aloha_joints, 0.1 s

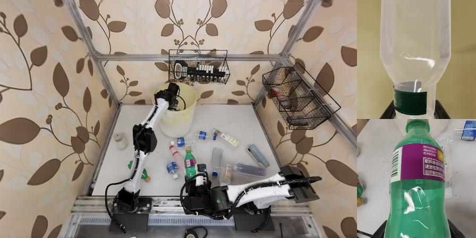R joints 97 81 51 -38 53 82, 100 -5 153, 77 31 -56, 19 -94 -27, 58. L joints -21 143 149 -66 -14 115, 564 122 166, 55 4 -84, -63 68 -37, 39. Camera -132 56 891, 63 1 -78, 0 -100 -1
[-0.374, 2.500, 2.606, -1.144, -0.242, 2.001, 0.41, 1.688, 1.418, 0.882, -0.662, 0.922, 1.440, 0.63]

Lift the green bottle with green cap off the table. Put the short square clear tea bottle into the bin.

[-0.361, 2.519, 2.596, -1.189, -0.218, 2.021, 0.34, 1.688, 1.418, 0.882, -0.662, 0.922, 1.440, 0.51]
